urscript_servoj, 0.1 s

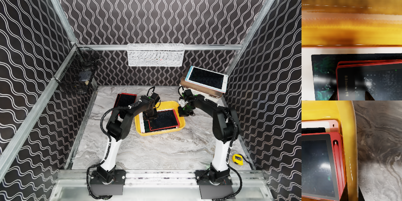R joints 15 116 85 -47 -9 8, 403 -165 49, 14 21 -97, 16 -97 -18, 7. L joints -33 127 99 -54 1 -43, 384 59 32, 10 -9 -99, 18 -98 11, 45. Camera -119 58 882, 62 0 -78, 1 -100 0
servoj([0.2649, 2.0276, 1.4871, -0.8286, -0.1606, 0.1441]) # right
rq_move(236) # right
servoj([-0.5756, 2.2153, 1.7259, -0.9380, 0.0254, -0.7585]) # left
rq_move(132) # left

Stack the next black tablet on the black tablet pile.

servoj([0.2651, 2.0361, 1.4864, -0.8335, -0.1578, 0.1384]) # right
rq_move(255) # right
servoj([-0.6171, 2.2939, 1.8327, -0.9851, 0.0317, -0.8005]) # left
rq_move(125) # left
